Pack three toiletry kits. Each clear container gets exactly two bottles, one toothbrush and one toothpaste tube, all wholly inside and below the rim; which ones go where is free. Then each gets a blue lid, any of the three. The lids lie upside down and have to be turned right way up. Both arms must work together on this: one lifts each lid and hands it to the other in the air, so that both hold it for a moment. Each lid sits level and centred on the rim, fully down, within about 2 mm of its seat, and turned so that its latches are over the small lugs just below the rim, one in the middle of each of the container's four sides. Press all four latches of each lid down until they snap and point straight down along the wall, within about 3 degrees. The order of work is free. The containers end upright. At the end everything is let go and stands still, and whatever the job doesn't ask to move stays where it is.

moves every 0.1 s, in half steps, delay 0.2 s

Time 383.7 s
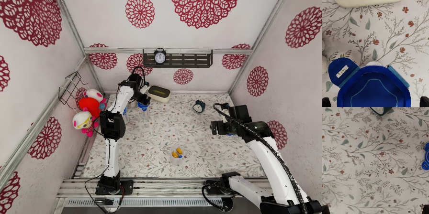C550 R581656347496583556600500508092 L470679414524591533585497447093

L500494500
L500494500
L500494500
L500494500
L500494500
L500494500
L500494500
L500494500
L500494500
L500494500
L500494500
L500496500
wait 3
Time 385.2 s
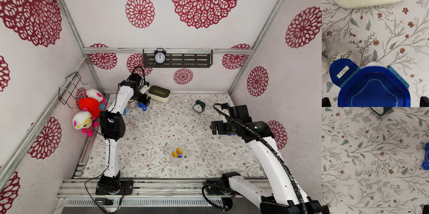C550 R581656347496583556600500508092 L470678414524591534585497447093

hold
L501502503502500501500
L500506504
L501512507504502500500
L502522510
L502534510
L501538507
L500540504
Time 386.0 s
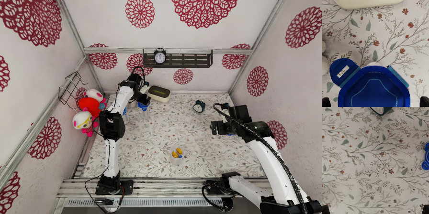C550 R581656347496583556600500508092 L470679414524591535585498447093

L499532502499502502500
L499522502
L500516504
L499516502
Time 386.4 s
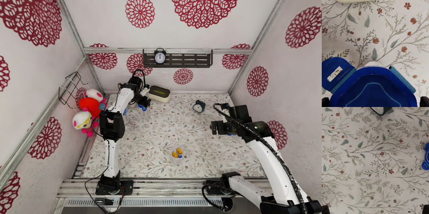C550 R581656347496583556600500508092 L470683413524591534585497447093

L499514502
L499514502
L499512502
L499514502
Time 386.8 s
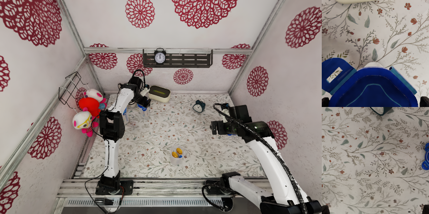C550 R581656347496583556600500508092 L470684413524591534585497447093

L499512502
L499508502
L501502503
L499502502
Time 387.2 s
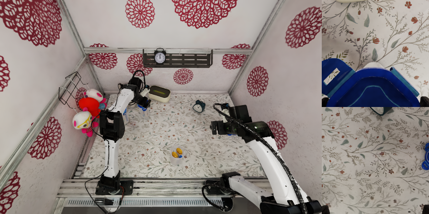C550 R581656347496583556600500508092 L470685413524591534584498446093

L500502500500500500487
L500502500498500499487
L500502500498500499492
L500502500498500499494
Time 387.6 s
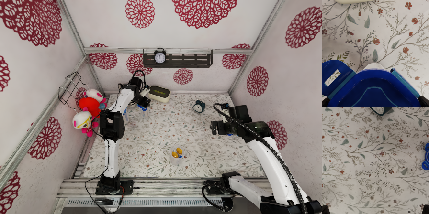C550 R581656347496583556600500508092 L470685414524591534584498446087

L500502500498500499494
L500502500498500499494
L500502500498500499504
hold
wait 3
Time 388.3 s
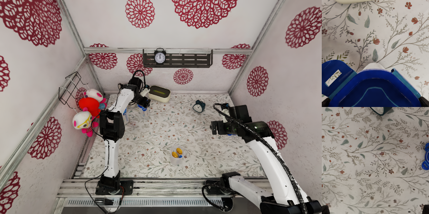C550 R581656347496583556600500508092 L470685414524591534584498446086

hold
L500502504
L502502505
L503502504
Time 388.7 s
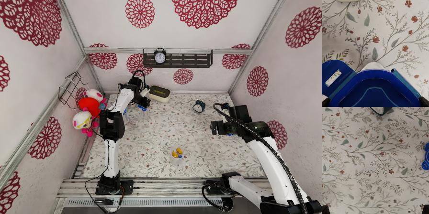C550 R581656347496583556600500508092 L470685413524591533584498446086

L503502504
L503502504
L503502504
L503502504
hold
L500500500
L501500498499500502500
L499494497
L499490497497498501500
L499484497497492501500
L498478495499486502500
L495476496499472502500
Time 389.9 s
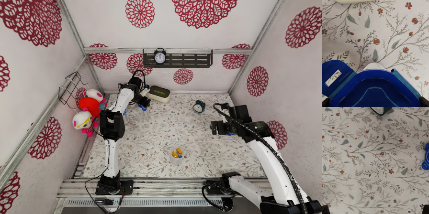C550 R581656347496583556600500508092 L470685414524591534584497446086

L490476498499460502500
L487476499501446503500
L490476498502438501500
L493478497504436502500
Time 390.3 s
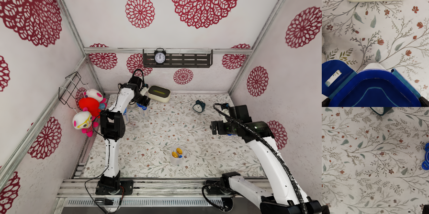C550 R581656347496583556600500508092 L469684415520591535590496457086

L494476495505436503500
L494478495505448503500
L493480497507458503500
L492484498507472503500
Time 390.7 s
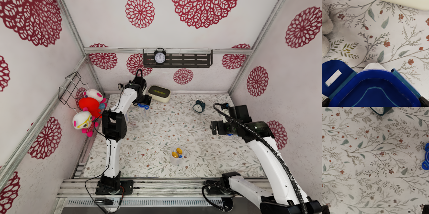C550 R581656347496583556600500508092 L470684415511592538598495482086

L494490499507482503500
L495494497506490505500
L495498496505494504500
L494498493504494506500
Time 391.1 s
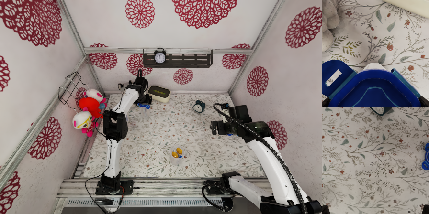C550 R581656347496583556600500508092 L470685415507591540600495493086

L493500490502494505500
L493502490502494505500
L494502489502496505500
L494502489500496504500
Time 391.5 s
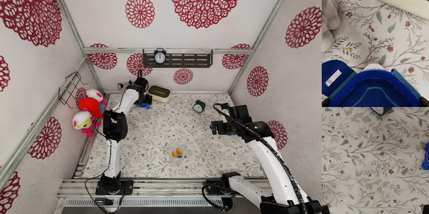C550 R581656347496583556600500508092 L470685415507591541600495494086

L493502490499496506500
L493502490499496506500
L493502490499496506500
L493502490500496504500
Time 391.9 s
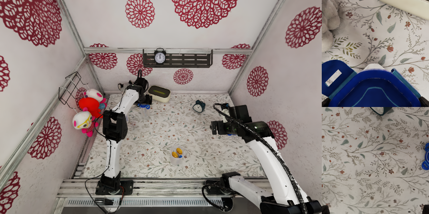C550 R581656347496583556600500508092 L470685415507591541600495494086

L493502492
L491502491
L493502492
L494502493
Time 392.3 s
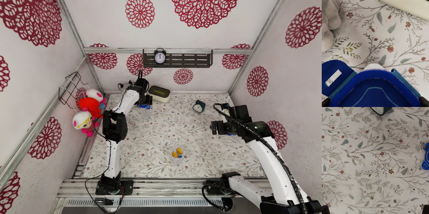C550 R581656347496583556600500508092 L470685415506590542600496495086

L496502494
L496502494
L496502494
L496502494
L496502494
L496502494
L498502495
L498502495
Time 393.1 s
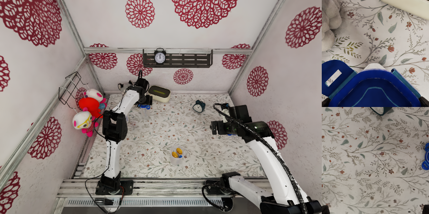C550 R581656347496583556600500508092 L470685415505590542600497495086

L498502495
L498502495
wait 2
L500500500499500502514
L500500500499500502508
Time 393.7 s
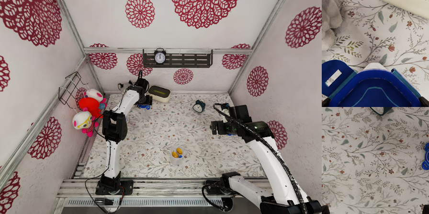C550 R581656347496583556600500508092 L470685414505591542600497495086

L500500500500500500506
L504496506
L504496506503500499500
L503494504500500500500
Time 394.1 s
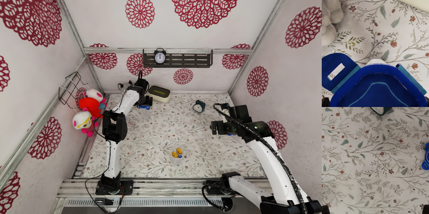C550 R581656347496583556600500508092 L469686413504592540600498496093

L502486501
L501476498497500501500
L503460504500502500500
L508446511
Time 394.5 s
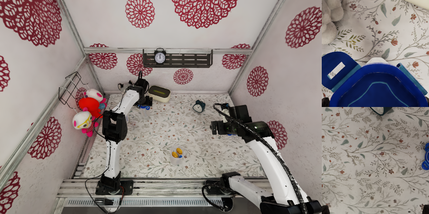C550 R581656347496583556600500508092 L469686412503592539600498496093

L511450519509514495500
L515462520509524495500
L517480515511544494500
L520474514517560492500
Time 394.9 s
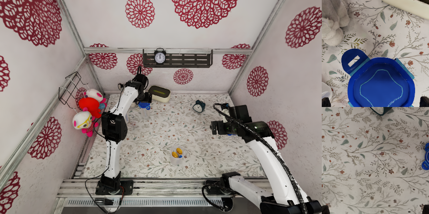C550 R581656347496583556600500508092 L469676412503591540600499494093

L514474504522572491500
L512462497527580489500
L510462498528570487500
L512466503528558487500
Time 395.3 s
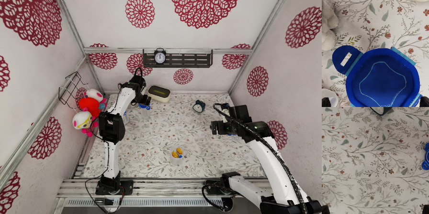C550 R581656347496583556600500508092 L467679409512592536595499470093

L515480511524540487500
L516492514519526489500
L516490518516516490500
L516484518514508489500
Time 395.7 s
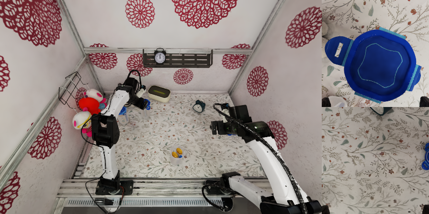C550 R581656347496583556600500508092 L465679405523591536586499449093

L517474521516506490500
L516470523516506490500
L514468522516506490500
L515468520516506490500
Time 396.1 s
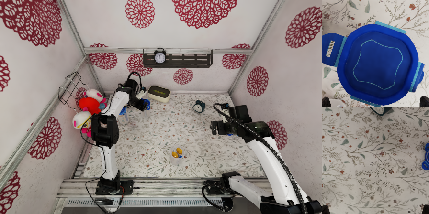C550 R581656347496583556600500508092 L465682405524591535585498447093

L515468520514506489500
L515468520514504489500
L513472519513504491500
L510478516510502493500
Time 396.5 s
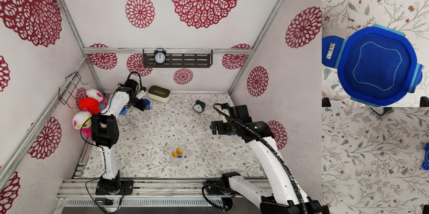C550 R581656347496583556600500508092 L466681405525590536584498446093

L507486510506502496500
L502492505
L500496504
L498496504
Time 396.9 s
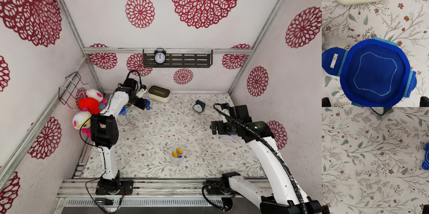C550 R581656347496583556600500508092 L467678407529587539583497445093

hold
hold
L499504497
L499506497
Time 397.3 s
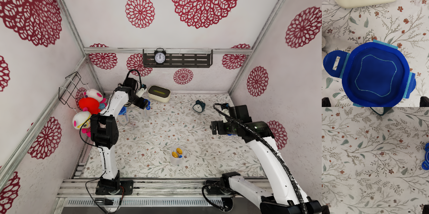C550 R581656347496583556600500508092 L467677407529587540583498445093

L499504497
L499506497
L499504497
L499504497
L499504497
L499504497
L499504497
L499504497
L499504497
L501506498499502502500
L503506499499504502500
L506510501500508500500
L510514502502510501500
L511520505502510501500
L512528508503510499500
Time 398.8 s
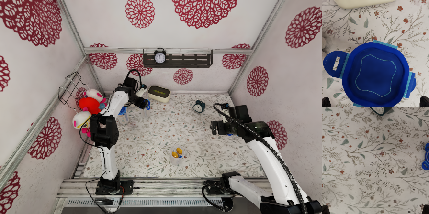C550 R581656347496583556600500508092 L467677407529587540583499444093

L511540510501508498500
L512548508501506498500
L510552507
L511554505497504496500
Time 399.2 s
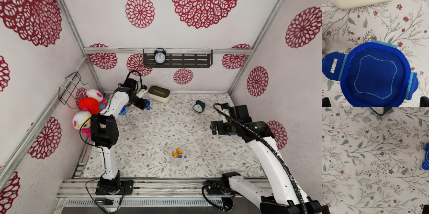C550 R581656347496583556600500508092 L467679407529587540581500441093

L510544502
L510536502497504496500
L510534502
L510528502
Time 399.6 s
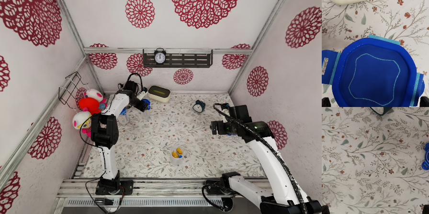C550 R581656347496583556600500508092 L467684407529587540581500441093

L509526504
L510526502
L510526502
L510526502
L508526502
L504522500
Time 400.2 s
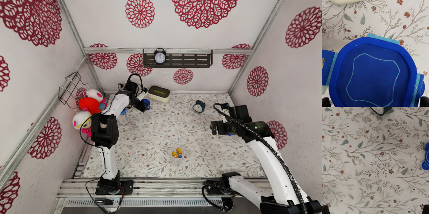C550 R581656347496583556600500508092 L468684407530587540580500440093

L503512499
hold
hold
hold
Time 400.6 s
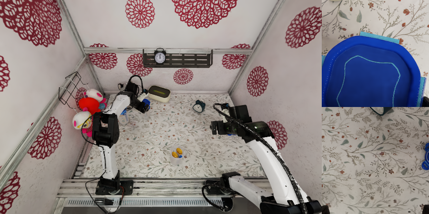C550 R581656347496583556600500508092 L468688407531587538580498440093

hold
L499498502500498500495
L499496502500498500495
L499498502502498501490
L499498502502498501490
L497502501502498501490
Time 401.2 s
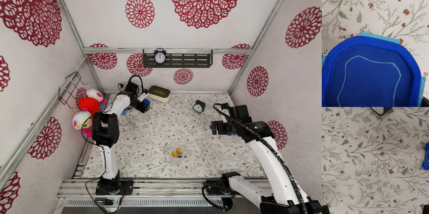C550 R581656347496583556600500508092 L468688407531587538580498440087

L496504498500498500490
L496506498500498500495
L498506495499500502495
L499506493497500501490
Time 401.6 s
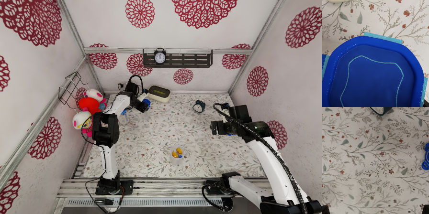C550 R581656347496583556600500508092 L469688408531587539580498440082

L497506492497500501495
L497506492497498501495
L497506492497500501495
L497506492497500501505
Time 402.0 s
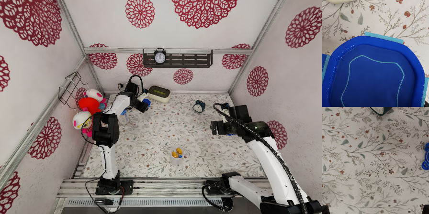C550 R581656347496583556600500508092 L469688408531587539580499440081

L497506492
L499506493
L499506493
L496504494
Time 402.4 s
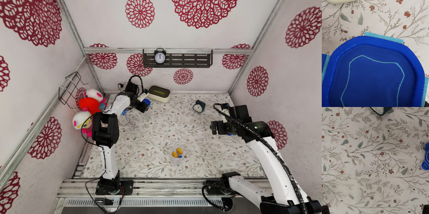C550 R581656347496583556600500508092 L469688408531586540580499440081

L499506493
L499504493
L499504493
L496504494
L498504495
L499504493
L498504495
L499504497
L499504497
L500504496497500501514
L499502497497500501513
L500500500500500500509
L502486519508500497500
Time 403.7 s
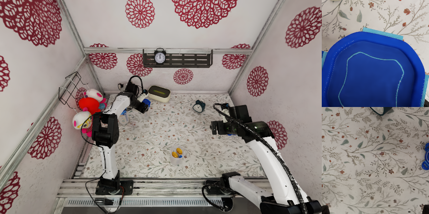C550 R581656347496583556600500507092 L468689406531588537580497440088

L504484524510500498500
L505484522510500498500
L506484520510500498500
L502486519510500498500
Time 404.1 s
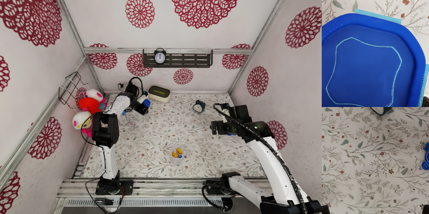C550 R581656347496583556600500507092 L468691404530589534580496440093

L501488512505500498500
L500490504
L502482496498500499500
L500478491496500500500
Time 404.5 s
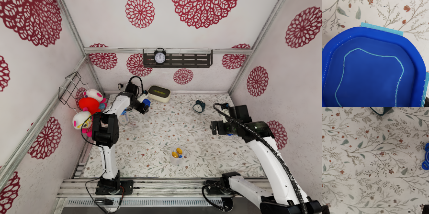C550 R581656347496583556600500507092 L468689407531588537580498440093

L501464487493500501500
L500456482491500500500
L501456478491506500500
L502460477491512500500
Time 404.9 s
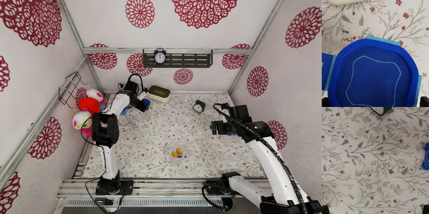C550 R581656347496583556600500507092 L468684408531587539580499440093

L506472474490530498500
L510482474491548496500
L504496478494564493500
L498504481496574489500
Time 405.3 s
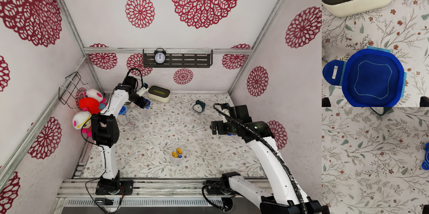C550 R581656347496583556600500507092 L469675408532586539577500436093

L493512488499566488500
L494514493501556489500
L499520488498538490500
L504520491497524492500
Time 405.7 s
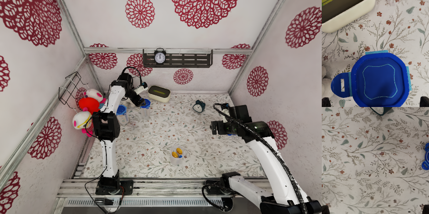C550 R581656347496583556600500507092 L467674411544584531556501417093

L505518485494512493500
L504514482492506494500
L503510484492504494500
L503510484492504494500
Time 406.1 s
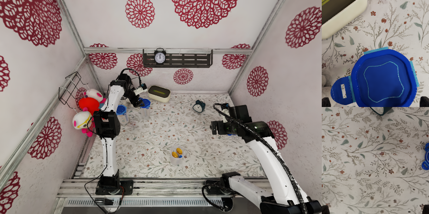C550 R581656347496583556600500507092 L466677413549583526545502411093

L503510484492504494500
L503510484492502494500
L501510483491502496500
L501512483491502496500
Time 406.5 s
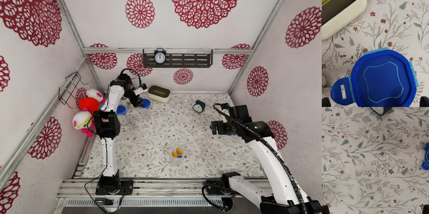C550 R581656347496583556600500507092 L466676413550583526544502410093

L502508486493502497500
L502508490
L501504494
hold
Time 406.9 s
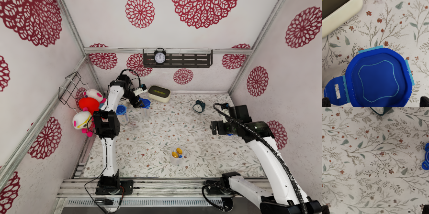C550 R581656347496583556600500507092 L466677411551582524543499410093

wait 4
L498500504502500501500
L499502506
L498506508504500502500
L499510511506500501500
L499518513506500501500
L499518515509500500500
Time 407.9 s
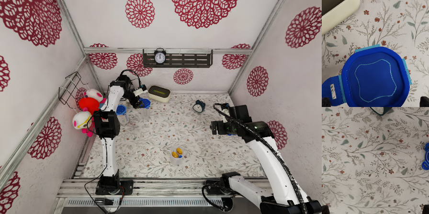C550 R581656347496583556600500507092 L467678410552583522543497410093

L499516517511498501500
L500518513509500500500
L500512509508500502500
L500504509508500502500
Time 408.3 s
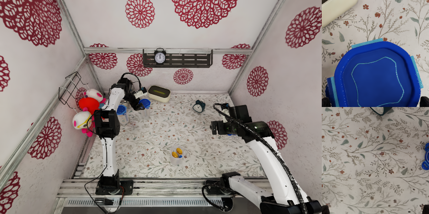C550 R581656347496583556600500507092 L466685410552583521543496410093

L501500507508500502500
L501496503506500501500
L500488504506500501500
L499482506508498502500
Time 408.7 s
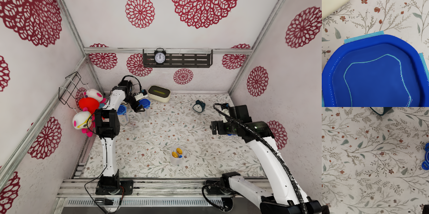C550 R581656347496583556600500507092 L466690410552583520543495410093

L501478507508500502500
L501478507508500502500
L501476507508498502500
L501474507508498502500
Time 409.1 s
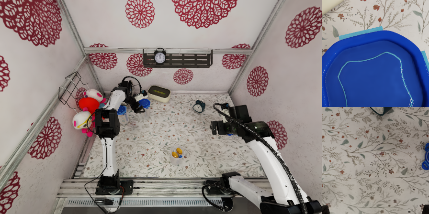C550 R581656347496583556600500507092 L466691410552583519543494410093

L501476507508500502500
L499476506508500502500
L500478504506498501500
L498480504506498501500
